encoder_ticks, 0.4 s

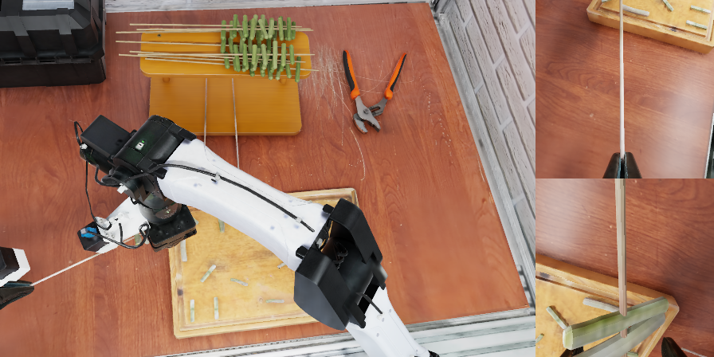R joints 56 131 123 -81 -2 -61, 252 68 104, -4 3 -100, 90 44 -2, 52. L joints 35 61 34 -72 46 103, 159 264 108, 31 -66 -69, -90 -44 1, 1. Camera -4 -5 872, 40 -11 -91, -5 -99 10
2680,3543,3449,1125,2026,1350,52,2445,2741,2432,1230,2574,3215,1

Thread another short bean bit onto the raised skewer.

2678,3512,3520,1034,2034,1407,53,2446,2739,2430,1236,2553,3212,0
